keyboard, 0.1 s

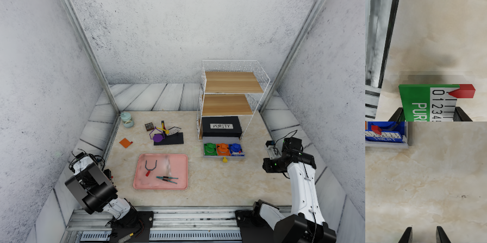R 421 730 335, 0 94 33, 100 0 1, 26. L -427 858 296, 1 100 -2, 93 0 36, 49. Camera 890, 0 75 66, 100 0 0

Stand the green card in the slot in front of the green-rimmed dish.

L> d21 r6 w13 e4 x6
